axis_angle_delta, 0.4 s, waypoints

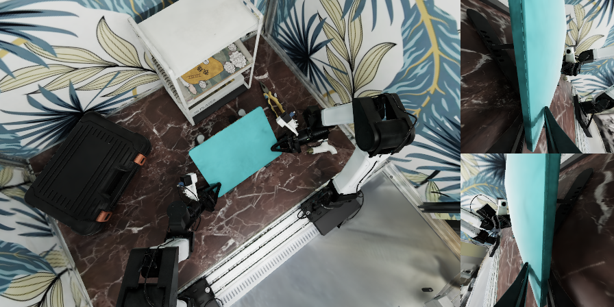R 266 -256 37, 31 90 -32, 52 -44 -73, 25. L 267 8 39, 28 -91 -31, -51 -41 75, 23. Camera 177 24 814, 20 -16 -97, -56 -83 2

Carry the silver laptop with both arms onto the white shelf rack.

right position: -0.2 0.7 6.5; rotation: 0.61 0.63 -0.48 8.2; gripper: 1.8
left position: 0.2 0.5 6.2; rotation: -0.60 0.79 -0.07 7.3; gripper: 1.6
